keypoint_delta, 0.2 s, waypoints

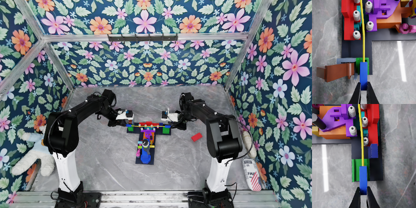R 82 814 482, -50 86 6, 8 -2 100, 10. L -196 812 496, 51 86 -3, -9 2 -100, 10. Camera 883, -1 78 62, 100 1 0

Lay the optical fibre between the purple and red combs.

R500509496502502506501503486 L502508502497502507496503488
